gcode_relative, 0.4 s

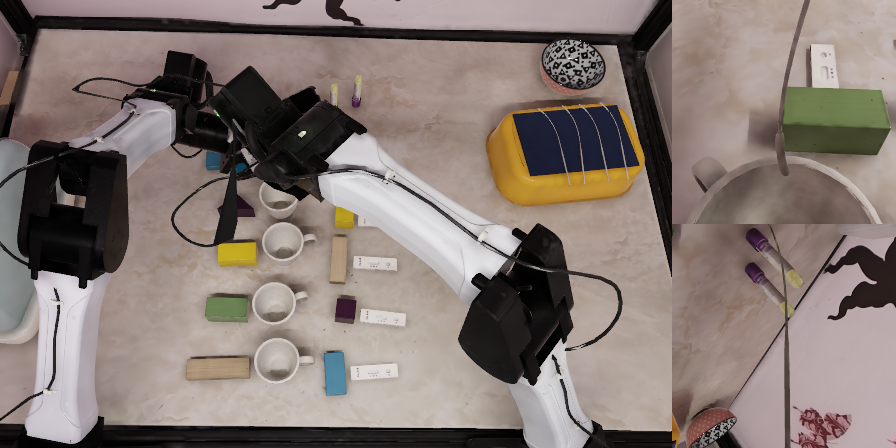R 434 -10 202, 74 -24 -63, 66 45 60, 1. L 480 60 43, -1 -91 -42, -100 1 0, 59. Camera -5 3 852, 40 -4 -92, -2 -100 3

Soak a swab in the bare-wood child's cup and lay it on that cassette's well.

T1 G91 G1 X-0.1 Y2.0 Z-9.6 A0.0 B0.0 C0.0 S0.0
T2 G91 G1 X0.0 Y0.0 Z0.0 A0.0 B0.0 C0.0 S52.2
